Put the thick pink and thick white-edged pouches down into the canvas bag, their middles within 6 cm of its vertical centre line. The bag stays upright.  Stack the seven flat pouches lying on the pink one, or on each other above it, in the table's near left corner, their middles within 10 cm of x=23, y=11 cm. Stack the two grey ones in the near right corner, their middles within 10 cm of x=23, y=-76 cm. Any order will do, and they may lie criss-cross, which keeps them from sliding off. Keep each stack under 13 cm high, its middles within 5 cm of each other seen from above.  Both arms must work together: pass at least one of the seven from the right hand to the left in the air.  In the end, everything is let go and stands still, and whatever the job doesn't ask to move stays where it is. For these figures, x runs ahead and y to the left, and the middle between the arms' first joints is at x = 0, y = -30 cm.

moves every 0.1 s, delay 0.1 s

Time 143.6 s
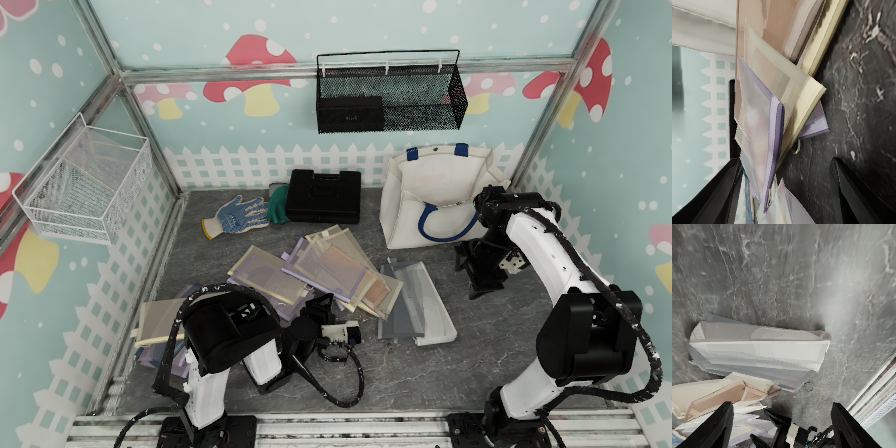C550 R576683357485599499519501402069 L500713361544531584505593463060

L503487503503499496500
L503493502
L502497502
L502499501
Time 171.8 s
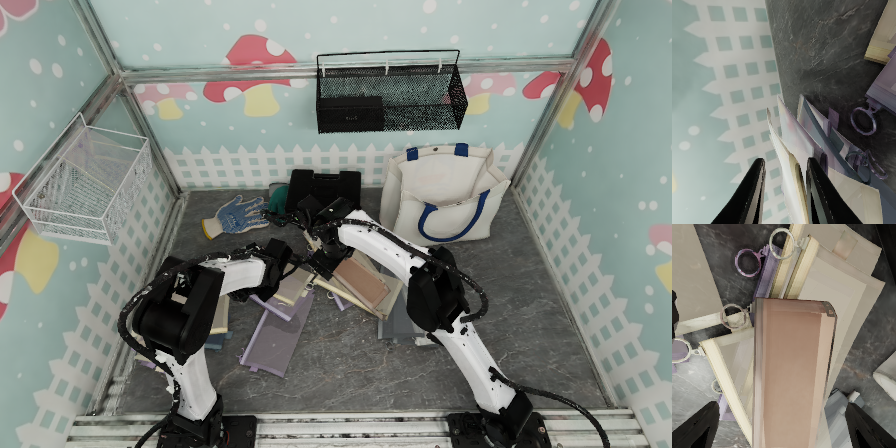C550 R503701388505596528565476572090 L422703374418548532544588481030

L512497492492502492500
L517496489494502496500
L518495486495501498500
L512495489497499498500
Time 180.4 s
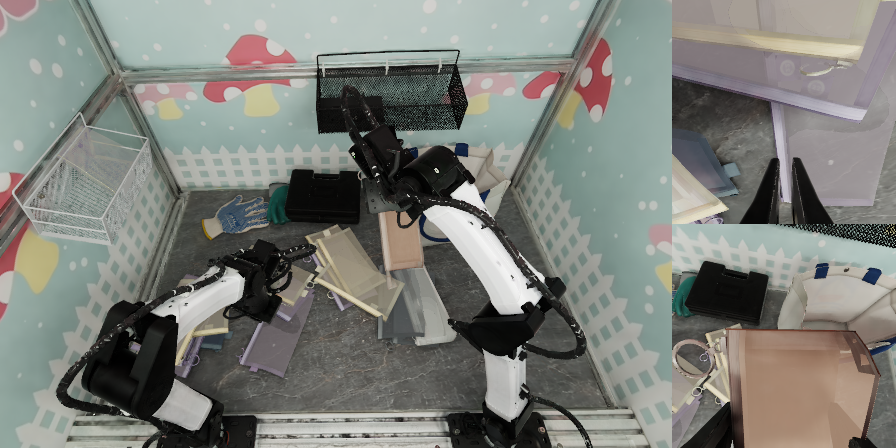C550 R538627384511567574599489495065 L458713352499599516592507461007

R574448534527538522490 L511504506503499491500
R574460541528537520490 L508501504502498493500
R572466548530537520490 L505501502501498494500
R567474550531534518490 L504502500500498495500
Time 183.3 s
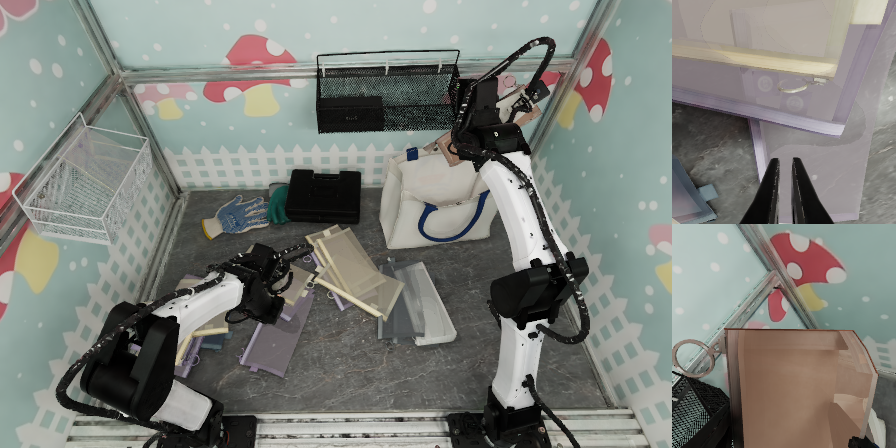C550 R594615421565525572553553434065 L460713353507598519593501463007

L499521497499513500494
L500525500499512500500
L503524506500510500500
L507515514501506499500
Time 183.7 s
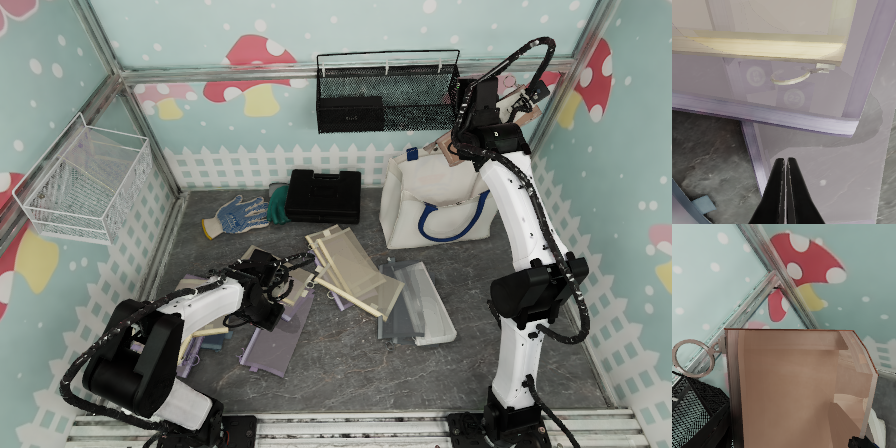C550 R594615421565525572553553434065 L460719352507598517590501456000

L509508517502504499500
L507503514502502499500
L508500516
L508501515
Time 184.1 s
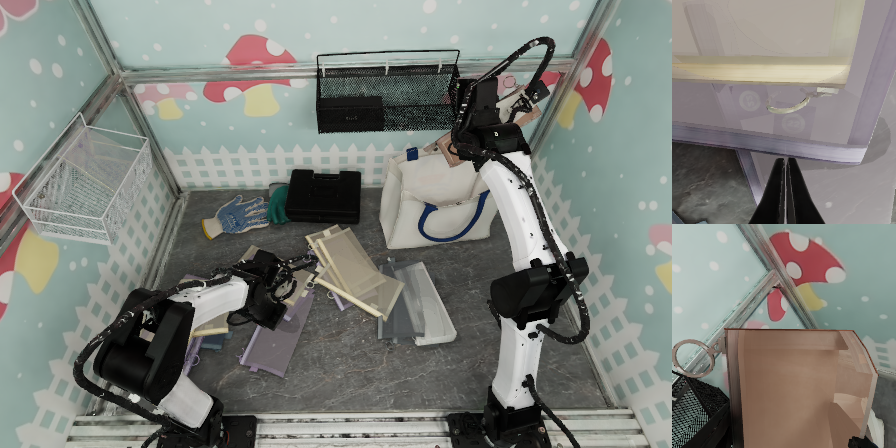C550 R594615421565525572553553434065 L461721354508598517588501453000

L509501515
L509501514
L508501514
L508501514
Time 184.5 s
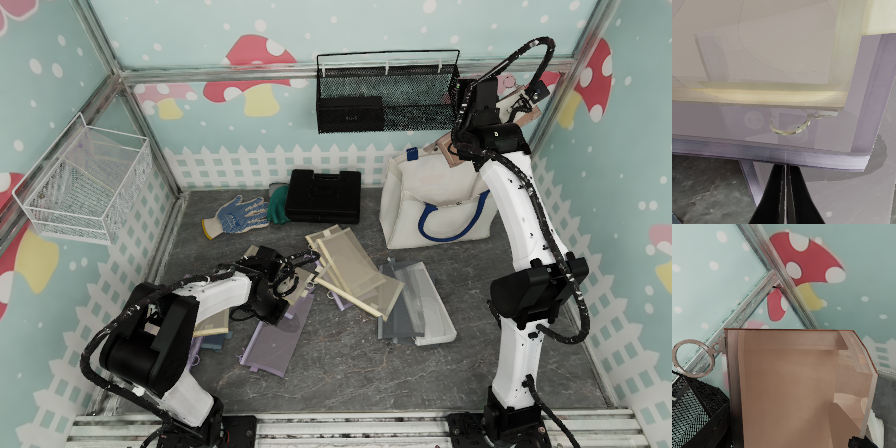C550 R594615421565525572553553434065 L462721357508598518588501453000

L507501512
L506501509
L505501506
L505501506
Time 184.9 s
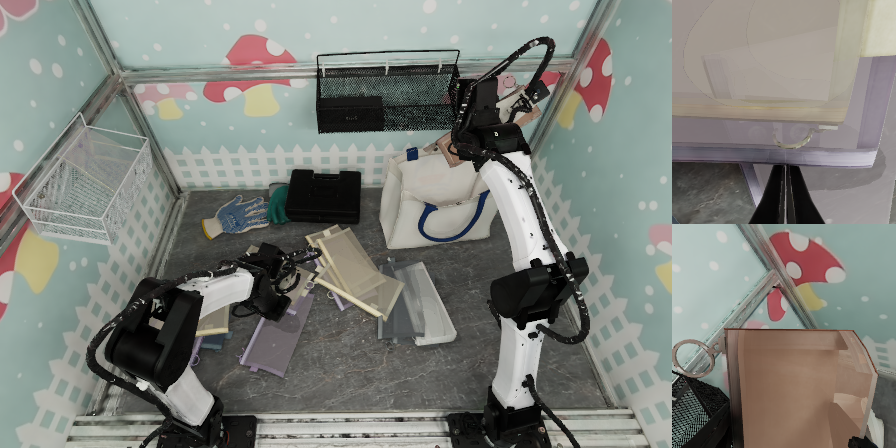C550 R594615421565525572553553434065 L463721359508598518588501453000

L505501505
L505501505
L504501504
L502501502
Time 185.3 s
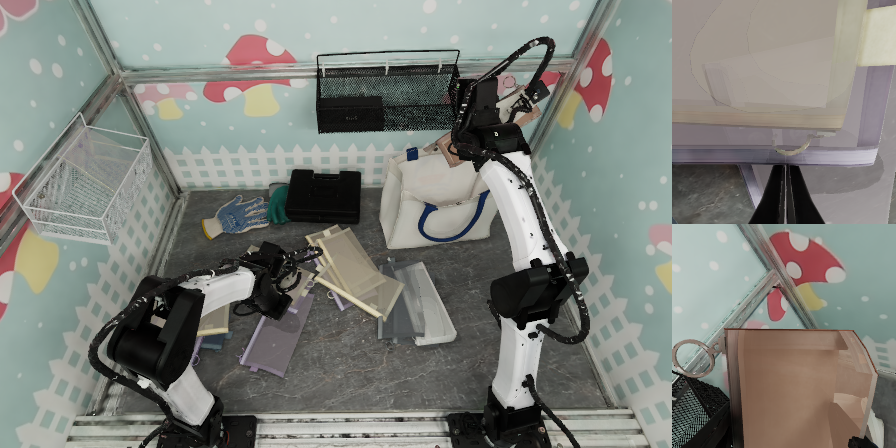C550 R594615421565525572553553434065 L463721360508598518588501453000

hold
hold
hold
R501514498501504499490 L502501503
R501527495501507499490 L504500506
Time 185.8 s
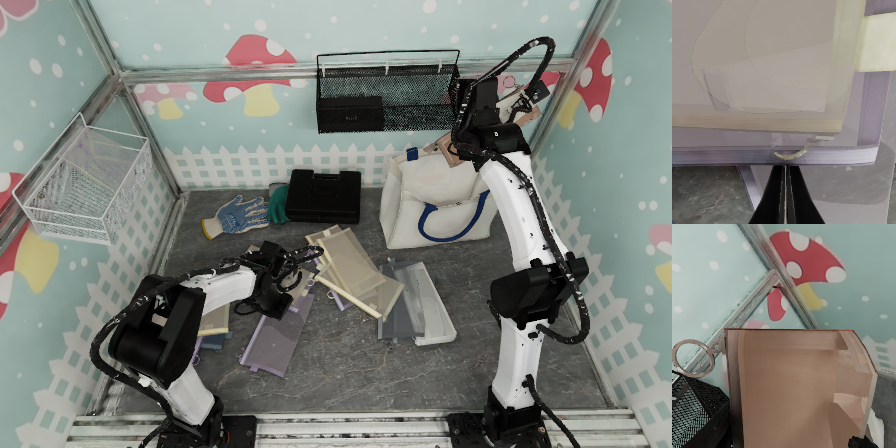C550 R594615421565525572553553434065 L464721361508598518588501453000

R501541494501510498490 L505500507
R499534491506512498490 L504500507
R493523494508510498490 L502500503
R490517497508509499490
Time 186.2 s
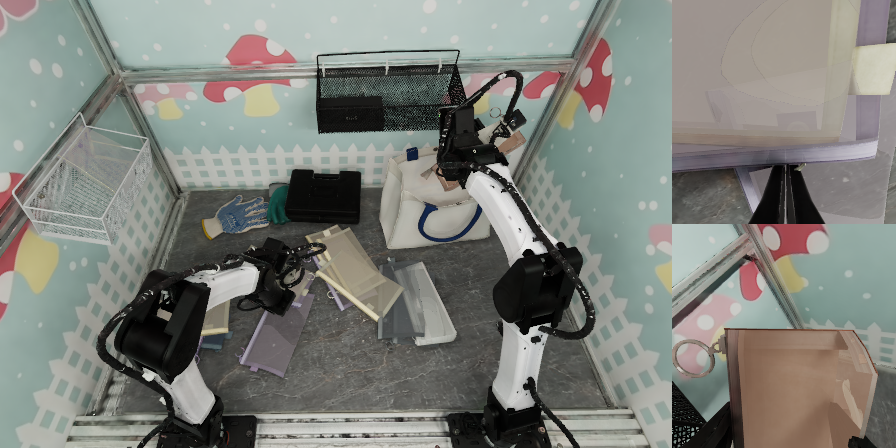C550 R593636422570530564550543425065 L465721363509598519588502452000

R488515504505506500490
R487526512499504501490
R486538517492502502490 L497488493
R487541517488500503490 L494476488
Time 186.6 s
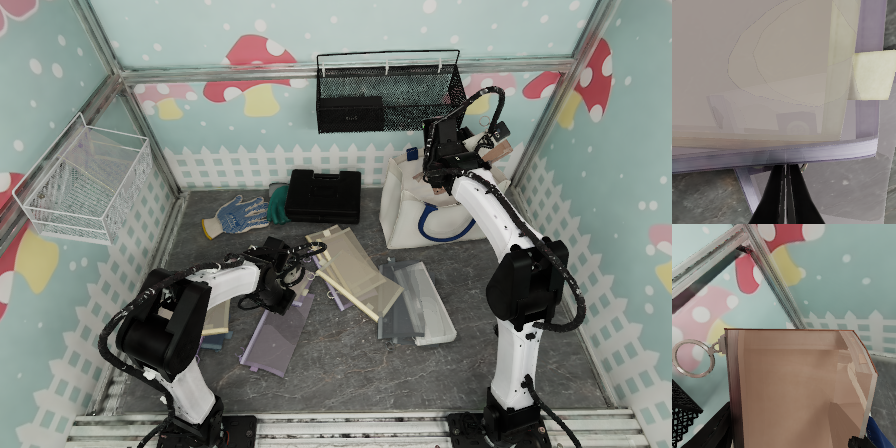C550 R588644426573529562547545424065 L465721364508598519588502452000

R490540511487500505490 L504459492505504503514
R492540508486499506490 L517444500512509506508
R496544505486500508490 L543454513522516511517
R499548504485500508490 L557472520529519516510
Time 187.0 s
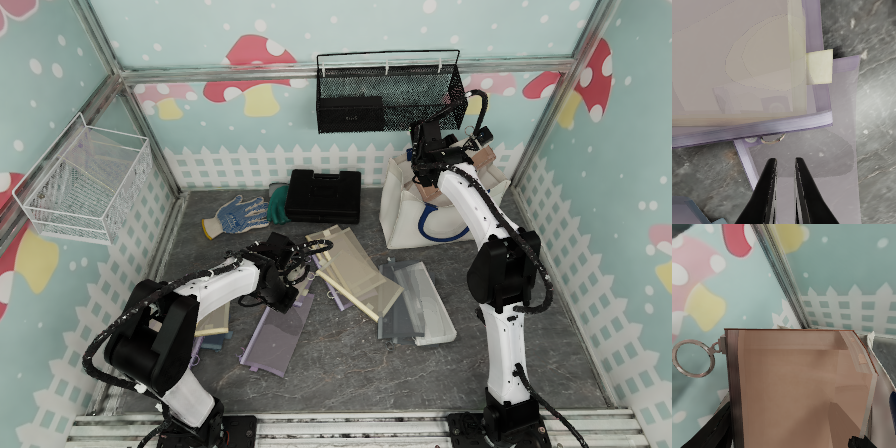C550 R585654431570539560546540420065 L471711362508597524584506446012

R502550501486501509490 L567489516533520520520
R506549499487502509490 L571493518537519521513
R509546497489504509490 L575489511542518519519
R510542497490505509490 L579481504545519517513
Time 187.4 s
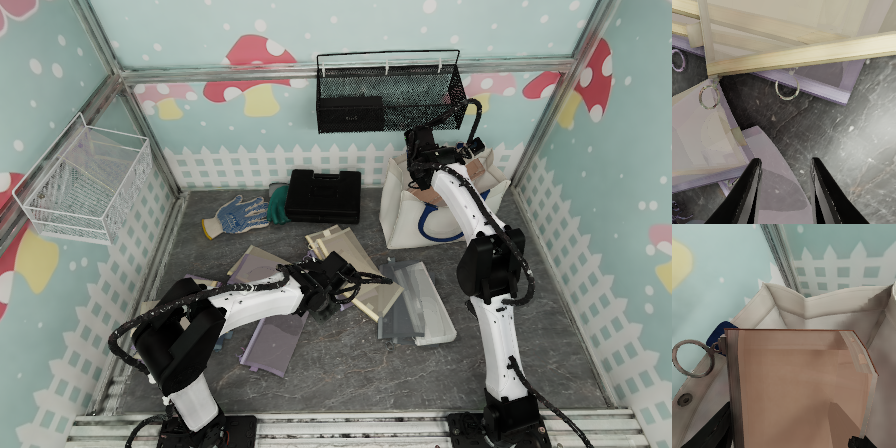C550 R585670434566553554542533416065 L499711361502586551557541429038

R509538496492505508490 L581477487546519516520
R508536495492505508490 L581475475546519515514
R508533493493505507490 L574474460544517514518
R508532495493505506490 L566474451542516513512
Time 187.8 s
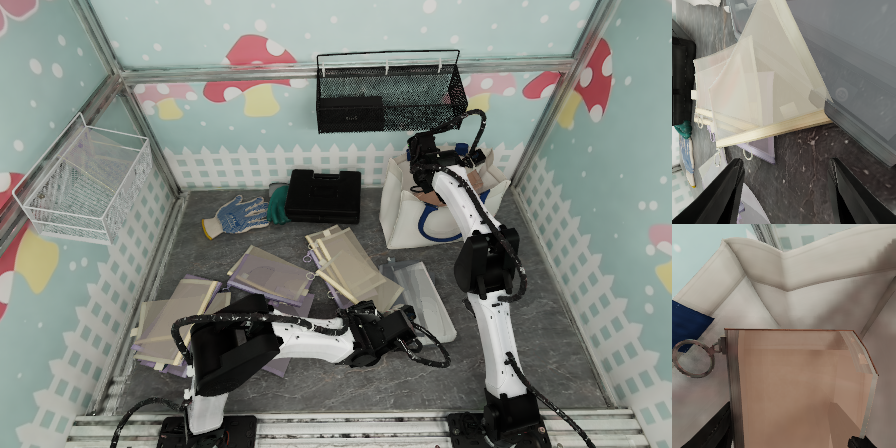C550 R586679434563561548537531412065 L524711350508564576530571437060

R509531494494505506490 L550479457537512510512
R509530494494505506490 L537485466532508508507
R509528493494505505490 L518493491522502504500
R509529493494505504490 L507498511515497500500
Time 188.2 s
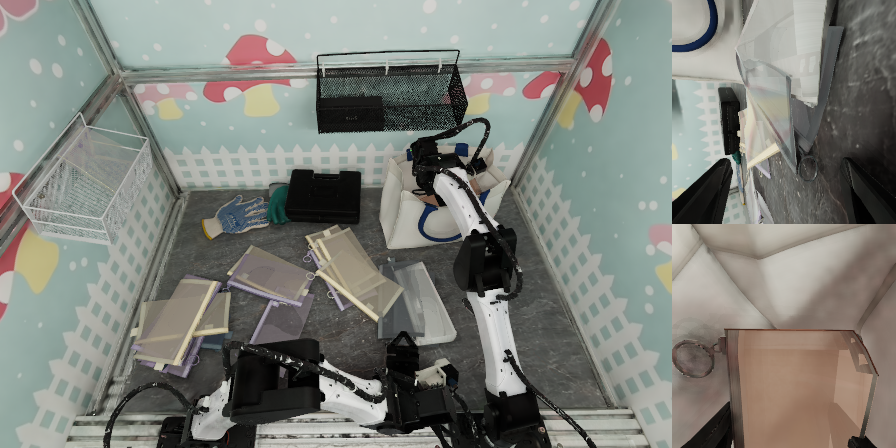C550 R588686434560567544531531410065 L543712332520540589508590458075

R507523494495504503490 L500494517510495498500
R505513494496503501490 L498492515507495497500
R504506495497502500514 L496491511505496498500
R504504495498502499507 L495492509504496499500
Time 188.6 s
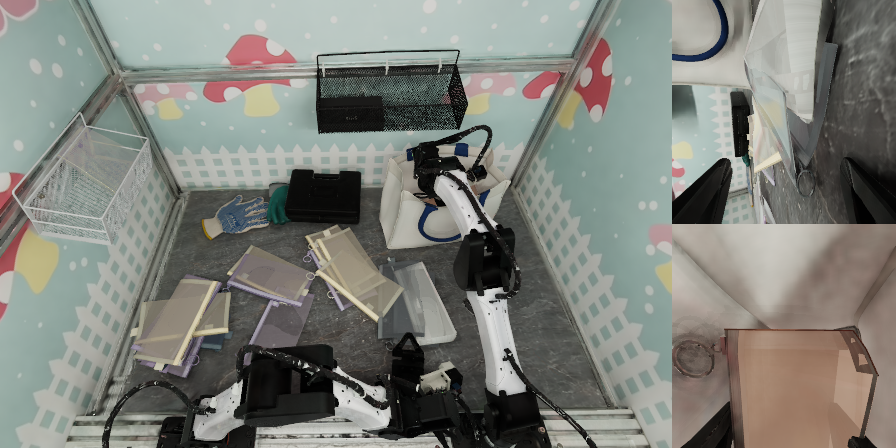C550 R589692434559570540528529409066 L545712333521534592508593464075

R504504495497501499500 L494494508504496499500
R504505494497501499500 L494494508504496499500
R504505494497501499500 L495495507503496499500
R504505495497501499500 L495497505502497500500
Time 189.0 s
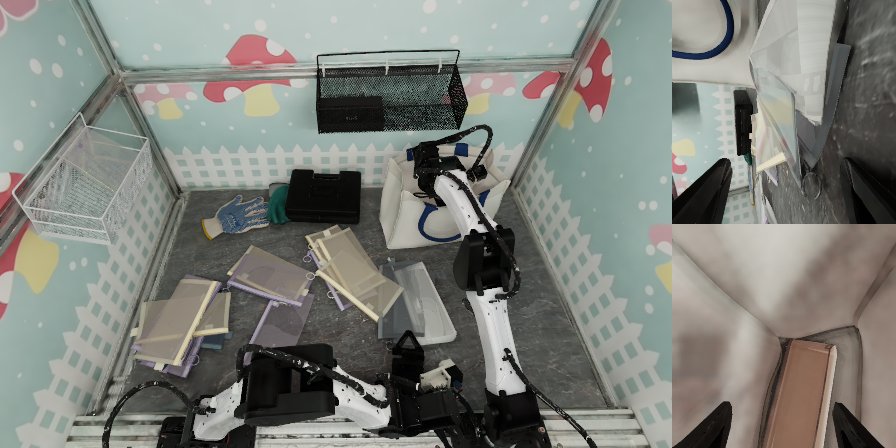C550 R589692434559570540528529408072 L545711334519531593509594466075

R503501497 L497499502
R502499499500501499507
R501498500501500500507
R501498501
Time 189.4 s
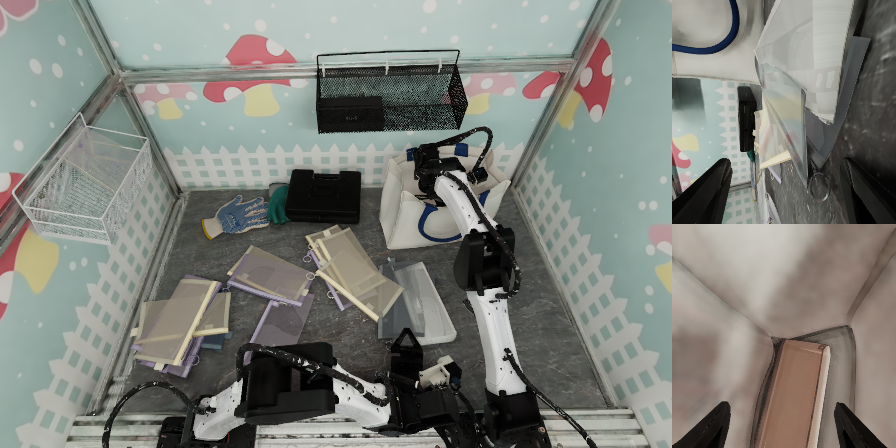C550 R589693432560571538527526407076 L544710336517530594510594468075

R501498501
R500493501
R500492502
R500492502
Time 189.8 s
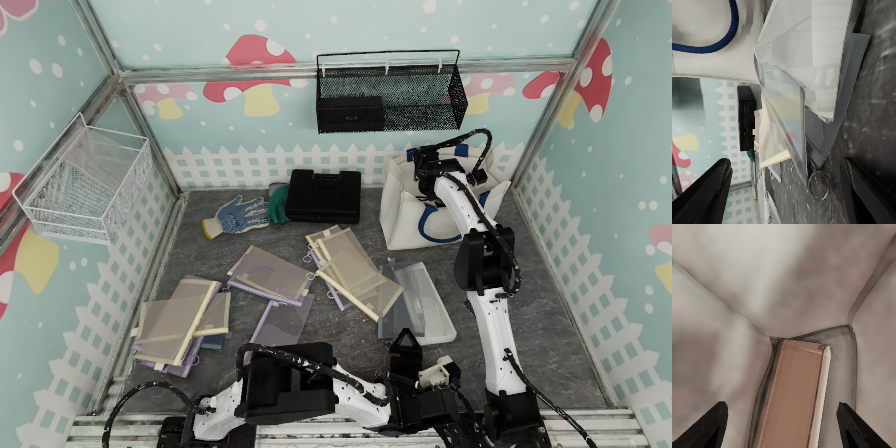C550 R590695432560571537527525407078 L544710336517530594510594468075

R500492501
R500492501
R500493500
R500493500
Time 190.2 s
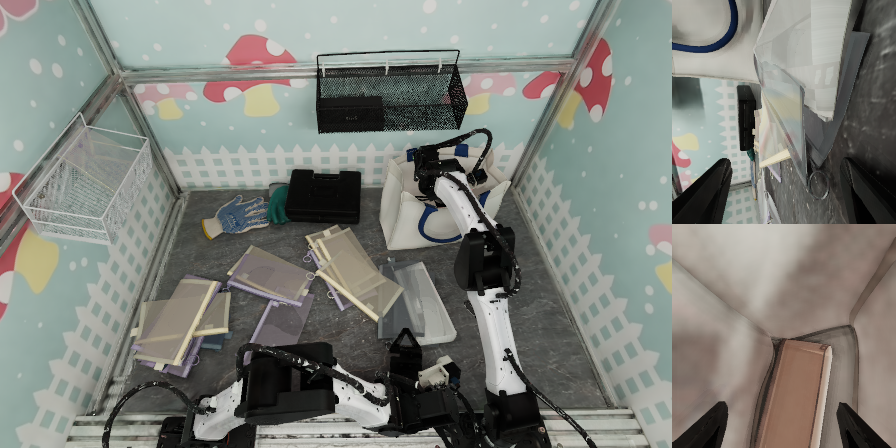C550 R590694432560571538527526407078 L543711336517530594510594468075

R500496500
hold
hold
hold
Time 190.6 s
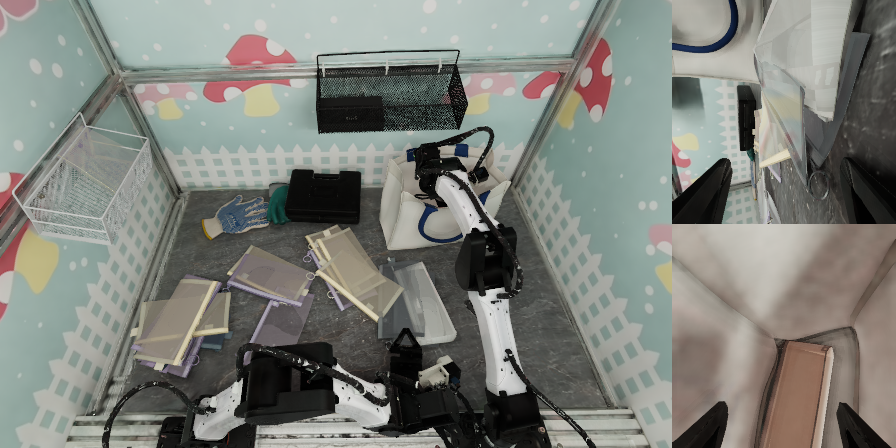C550 R590692433559570539527528408078 L544711335517530594510594468075

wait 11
R498492500500499497500 L501499503
R496482500502498495500 L503498507
R494471500503497493500 L503497511
R493462500505496492500 L503497515
R489453500507495491500 L503498517
R487446500509494491500 L503499517
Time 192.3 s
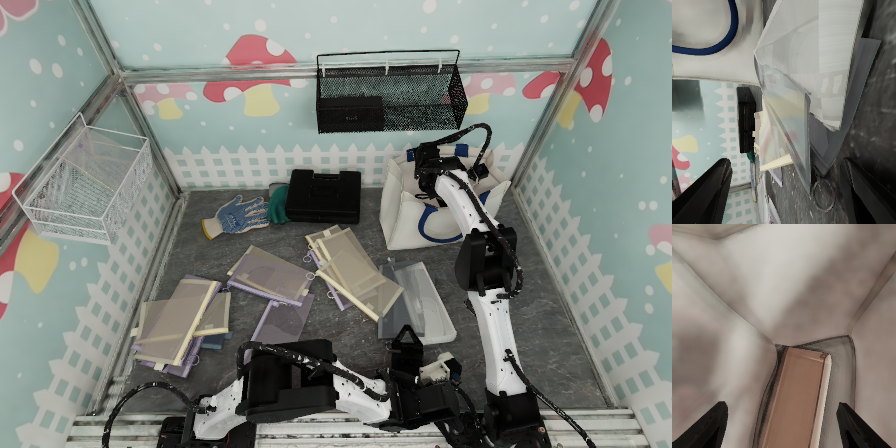C550 R590687432563566541532526409078 L544710339517531594510594468075

R488446499509495491500 L504500515
R490451499509495491500 L504499515
R492454498509496490500 L504498514
R492454497510497490500 L504498515
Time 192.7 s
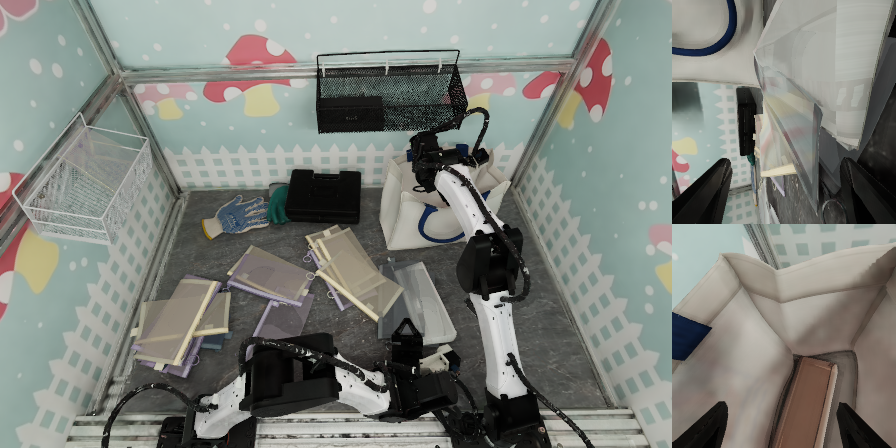C550 R587675432565559548538530412078 L545711342517531594509594468075

R493448496512497489500 L505497514
R494444495514498489500 L504498514
R498442490516500490500 L504498512
R501441489518501491500 L503498511
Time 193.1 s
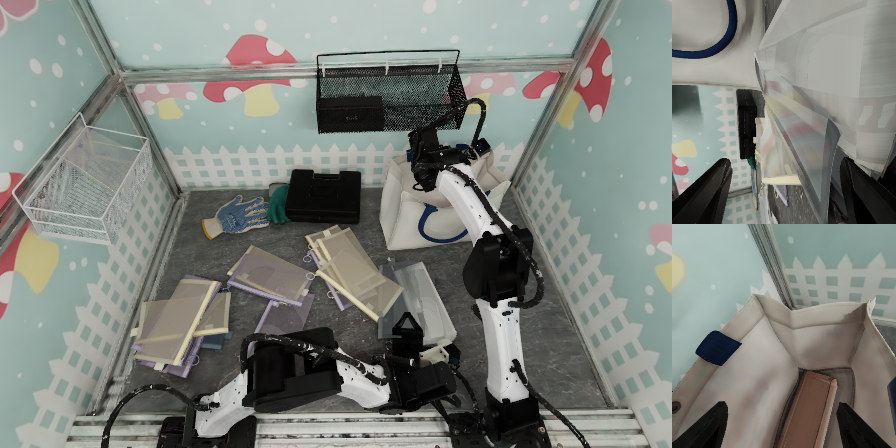C550 R587663429569548554544532416078 L546711346517531594509594468075

R502447489518502492500 L503497509
R504451489517502494500 L503497507
R505457491516502496500 L502497505
R504463491514501497500 L502498504
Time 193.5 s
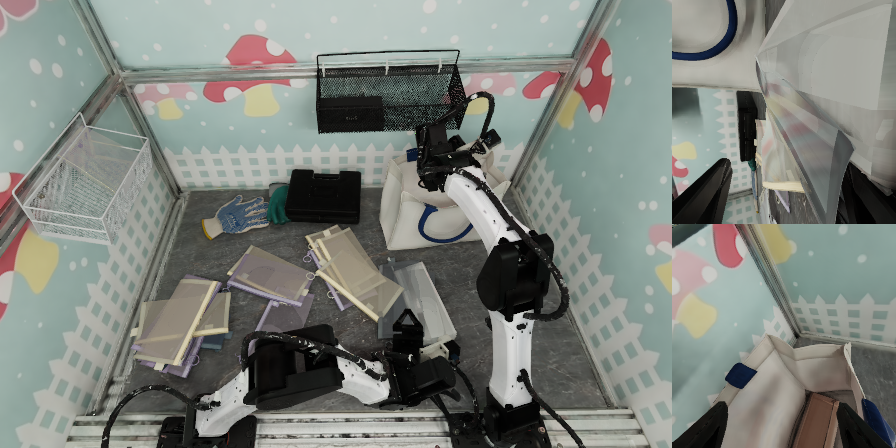C550 R589649424573535558545539420078 L546711348517531594509594467075

R504468493512501498500 L501498504
R503472494510501499500 L501498504
R502478497508501500500 L500498503
R501483497507500500500 L500499502
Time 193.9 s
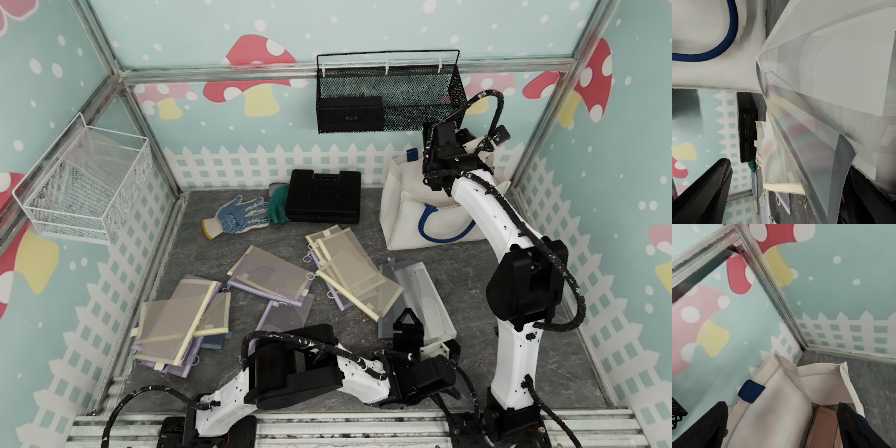C550 R591642422575528560545545423078 L546711348517531594509594468075

R501485497506500500500
R501485497505499500500
R501482497506499501500
R502483497506499501500
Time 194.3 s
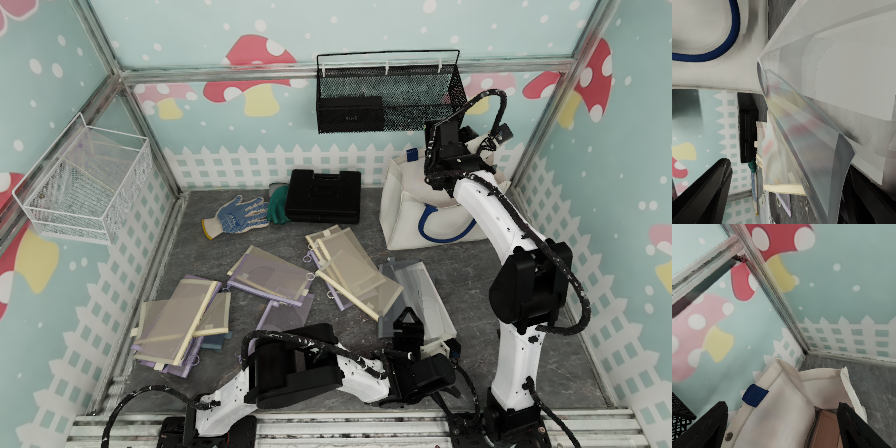C550 R591639421575525561546547424078 L547710349517530594510594468075

R503484497505500501500
R502488498504500501500
R501491500504500501500
R500491500504499501500
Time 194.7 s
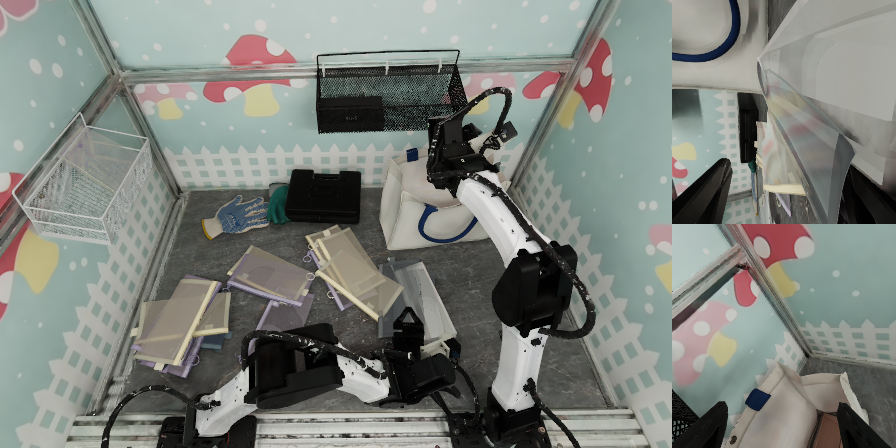C550 R592637420575524561546548425078 L547710349517530594510594468075

R500491500504499501500
R500492500503499501500
R500492500503500501500
R499493500503500501500
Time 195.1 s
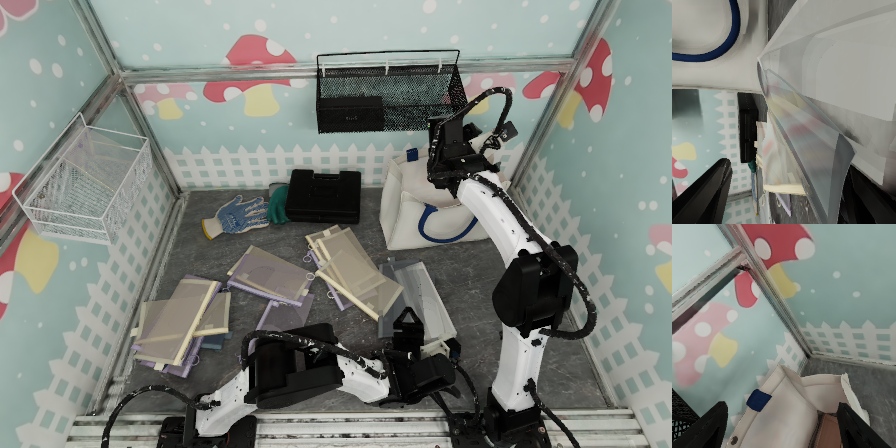C550 R592637420575524562546548425078 L547710349517530594510594468075

R499494500
R499494500
R499495500
R499497500
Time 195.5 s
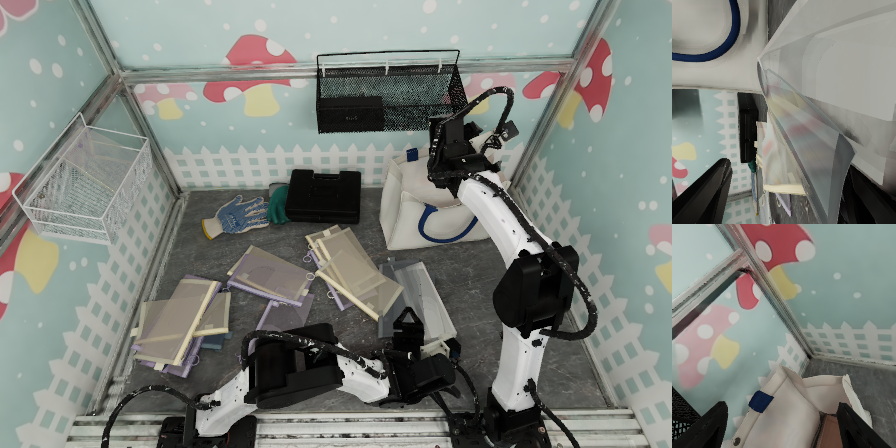C550 R592636420575523562546550426078 L547710349517530594510594468075

R499498501
R499498501
R499498500
hold
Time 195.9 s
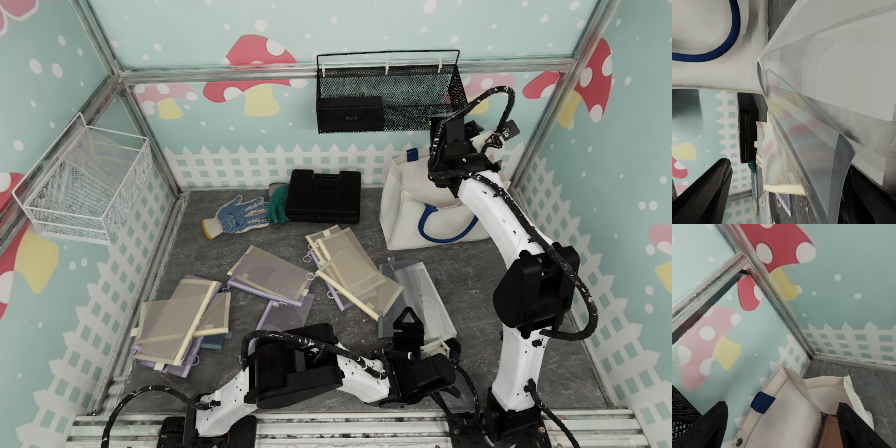C550 R592635420575523562546550427078 L547710349517530594510594468075

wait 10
L500497500501499499500
L500494499501497499500
L499492499503497497496
L499489499504497495500
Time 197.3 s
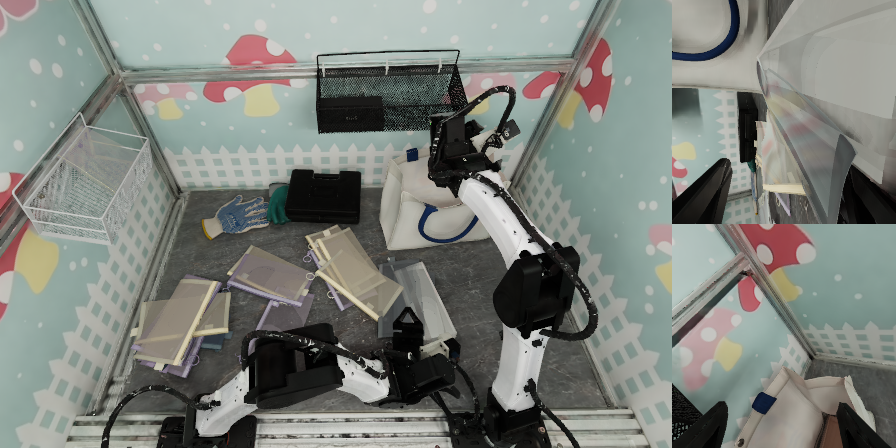C550 R592635420575523562545551427078 L546711349517530594510594468075

L501488498505497492484
L501490496506498491486
L502490496507498491481
L503492497507498491487
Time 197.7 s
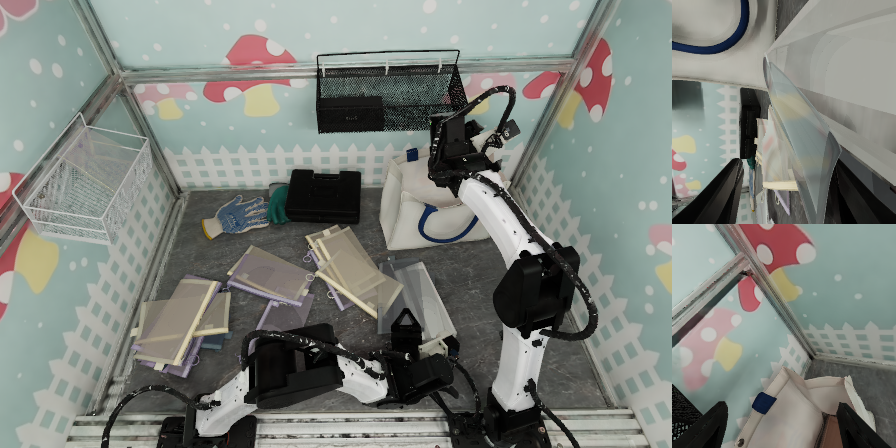C550 R592635420575523562545551427078 L545709349516526595516594471056

L504492497507498492481
L504491496507498492487
L505491496507498491481
L506491496507498491487
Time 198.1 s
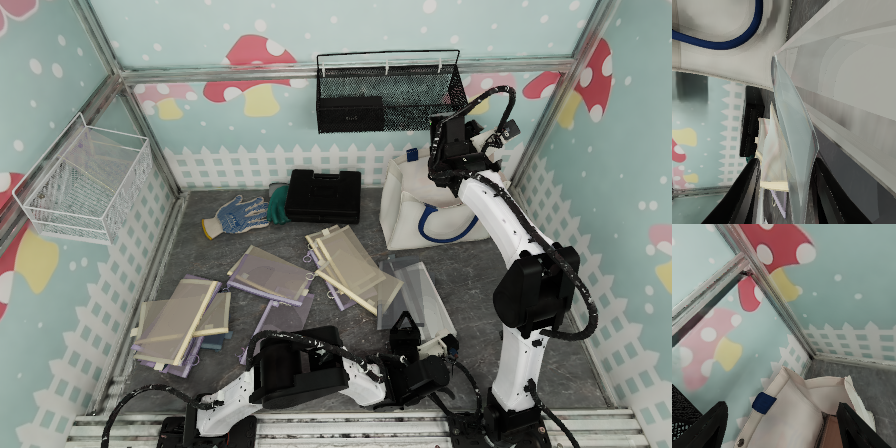C550 R592635420575523562545551427078 L546709350516520597523594476031

L506491496507499491481
L506491496507499491487
L505489496506499493485
L505488495504499495492
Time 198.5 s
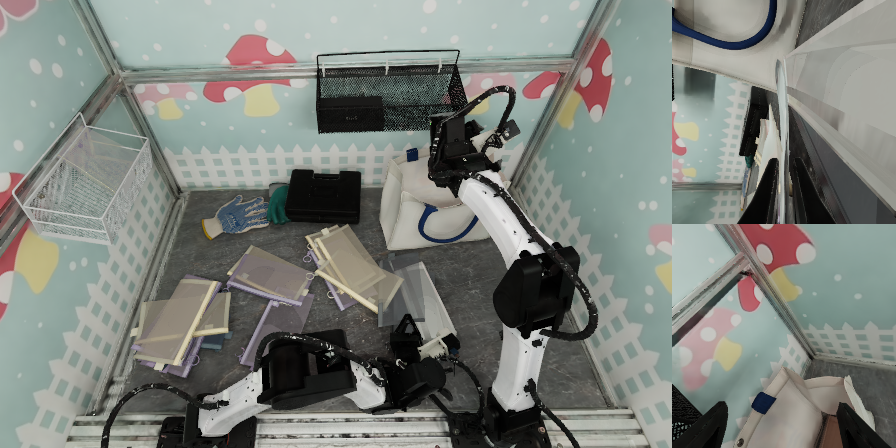C550 R592635420575523562545551427078 L546709350516514598530594482005

L507487488504505496500
L509487480504511496500
L510488475505516496500
L514486473505519495499
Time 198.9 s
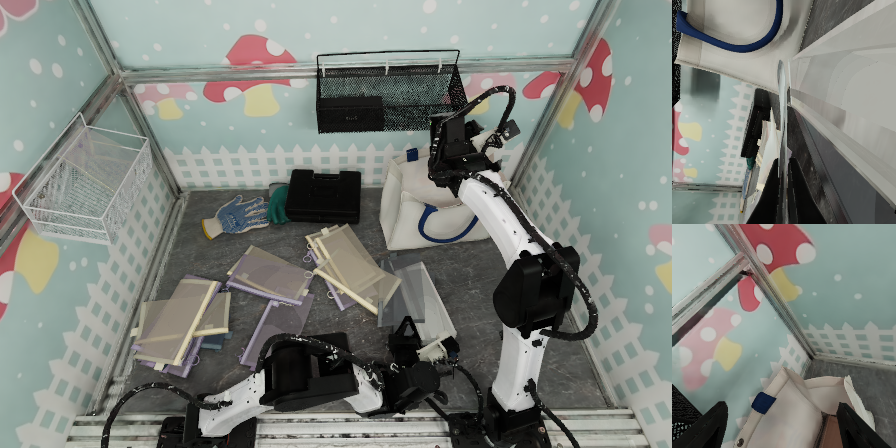C550 R592635420575523562545551427078 L546708348519511598530594484002

L516481474505521493499
L518479474505521493499
L517470476505519493499
L517460478505517493499
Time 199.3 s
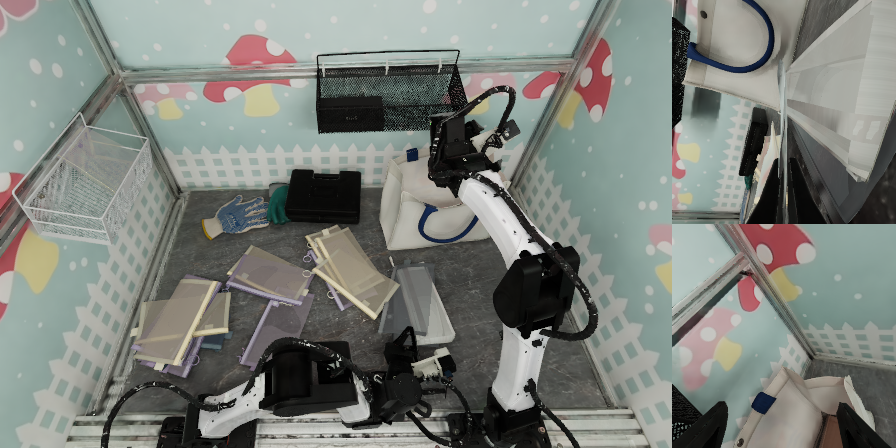C550 R592635420575523562545551427078 L547709342535508593527594482002

L515447484504513493499
L514436488503509492499
L512446491502506492499
L509465492501505495499
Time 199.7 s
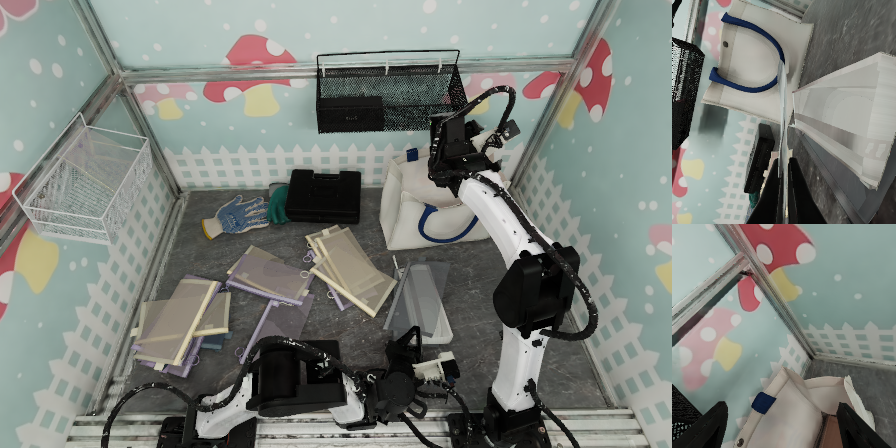C550 R592635420575523562545551427078 L549698339544504590530594481002

L507485492501504499499
L506491492501504500499
L506489493501503499499
L506489493501503499499
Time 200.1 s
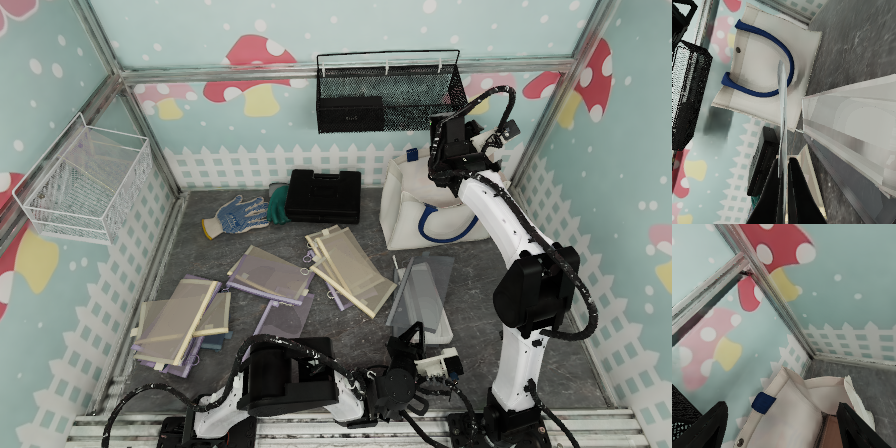C550 R592635420575523562545551427078 L550695339545503589531593481002

L505489493501503499499
L504489496
L503489498
L501493500
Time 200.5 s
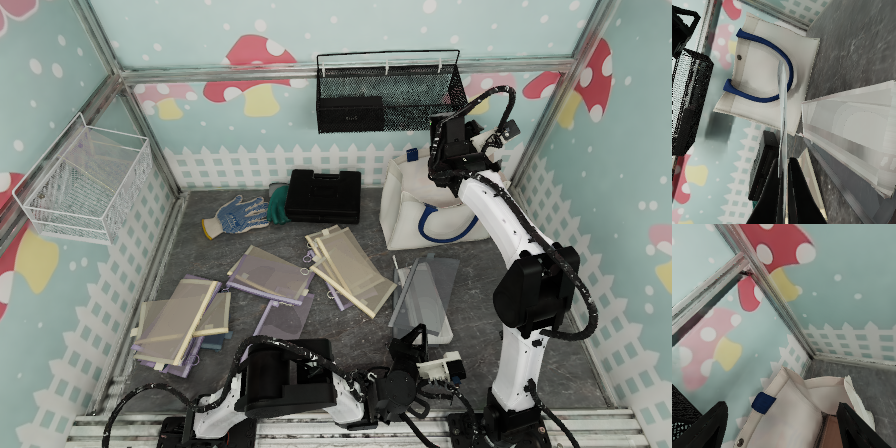C550 R592635420575523562545551427078 L551693337547503588530594481002

L501497500
hold
hold
R496503501495495500500 L491498505501504502499
R491505501490490501500 L481496509502509505499
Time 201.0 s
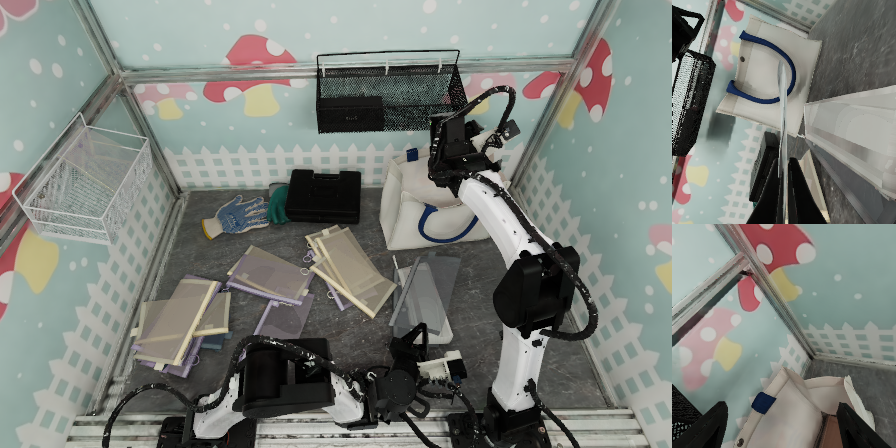C550 R592635420575523562545551427078 L551692337548502588530593481002

R481509498480480501500 L458491510504519511499
R473509496472471502500 L441486512506525514499
R466509488468465502500 L427481509507529515499
R462510480466462503500 L424481501508532515499
